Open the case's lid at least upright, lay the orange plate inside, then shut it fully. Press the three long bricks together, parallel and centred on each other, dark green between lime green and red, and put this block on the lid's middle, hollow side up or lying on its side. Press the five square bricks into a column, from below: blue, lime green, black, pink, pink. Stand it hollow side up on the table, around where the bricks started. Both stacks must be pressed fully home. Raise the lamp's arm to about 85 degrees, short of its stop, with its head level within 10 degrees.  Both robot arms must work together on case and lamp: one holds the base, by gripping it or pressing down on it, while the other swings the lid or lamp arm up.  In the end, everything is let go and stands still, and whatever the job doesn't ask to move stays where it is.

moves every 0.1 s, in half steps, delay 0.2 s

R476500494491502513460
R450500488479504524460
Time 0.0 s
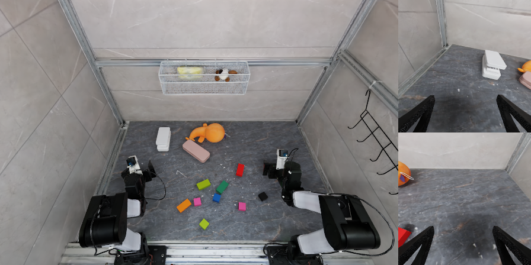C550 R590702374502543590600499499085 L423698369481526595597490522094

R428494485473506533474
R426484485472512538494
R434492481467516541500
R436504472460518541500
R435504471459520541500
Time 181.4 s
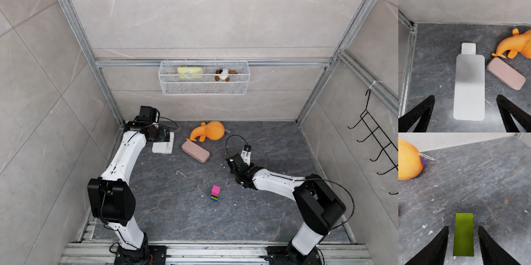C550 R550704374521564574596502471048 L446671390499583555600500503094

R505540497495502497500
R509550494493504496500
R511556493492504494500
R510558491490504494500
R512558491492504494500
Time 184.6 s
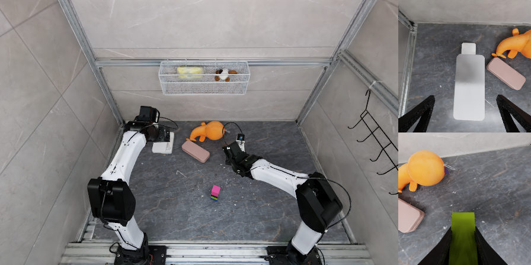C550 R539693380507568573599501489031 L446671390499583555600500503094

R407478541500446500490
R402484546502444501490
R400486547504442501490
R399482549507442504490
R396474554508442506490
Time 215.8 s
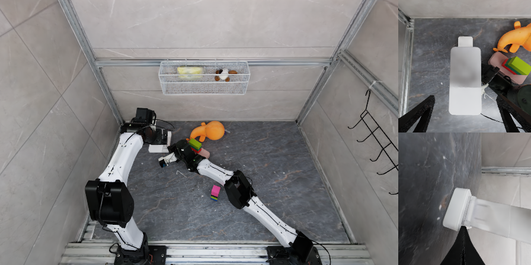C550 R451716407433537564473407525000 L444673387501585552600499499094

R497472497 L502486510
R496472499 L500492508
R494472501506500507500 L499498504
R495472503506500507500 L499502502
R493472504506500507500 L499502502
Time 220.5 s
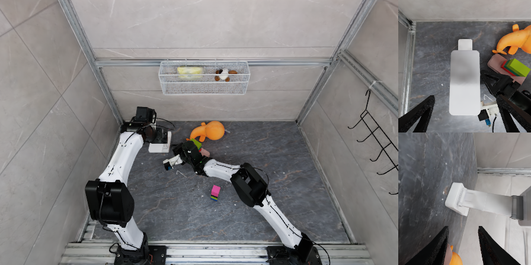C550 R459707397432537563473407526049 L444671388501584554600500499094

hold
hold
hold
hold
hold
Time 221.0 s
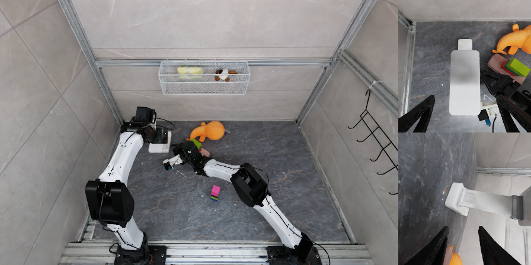C550 R459707397432537563473407526049 L444671388501584554600500499094

hold
hold
hold
hold
hold
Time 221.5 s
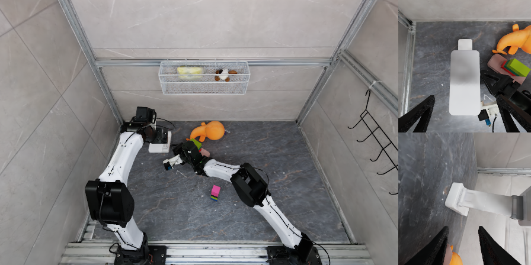C550 R459707397432537563473407526049 L444671388501584554600500499094

hold
hold
hold
hold
hold
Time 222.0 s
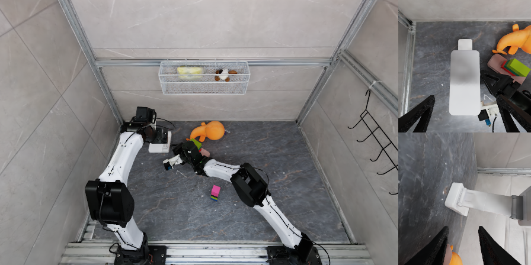C550 R459707397432537563473407525049 L444671388501584554600500499094

done
